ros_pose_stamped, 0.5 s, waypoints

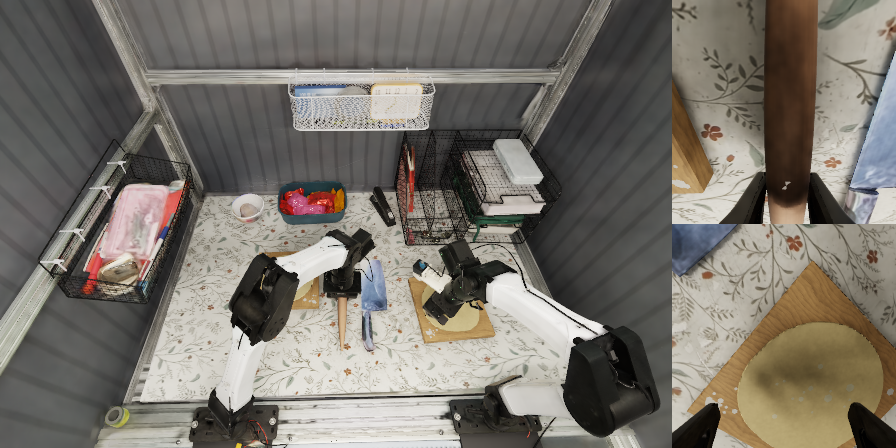R 261 -220 84, 27 9 -96, 70 -70 13, 88. L 303 43 34, -3 1 -100, -4 -100 -1, 27. Camera -117 65 882, 63 -1 -77, -2 -100 -1
right_pose: {position: {x: 0.2614, y: -0.2201, z: 0.0837}, orientation: {x: 0.912, y: 0.386, z: 0.141, w: 0.012}}
right_gripper: {position: 0.0878}
left_pose: {position: {x: 0.3027, y: 0.0430, z: 0.0341}, orientation: {x: -1.000, y: 0.021, z: 0.017, w: 0.003}}
left_gripper: {position: 0.0272}

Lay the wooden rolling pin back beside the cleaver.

right_pose: {position: {x: 0.2616, y: -0.2200, z: 0.0838}, orientation: {x: 0.911, y: 0.386, z: 0.141, w: 0.012}}
left_pose: {position: {x: 0.3024, y: 0.0393, z: 0.0202}, orientation: {x: -1.000, y: 0.014, z: 0.009, w: 0.005}}
left_gripper: {position: 0.0160}
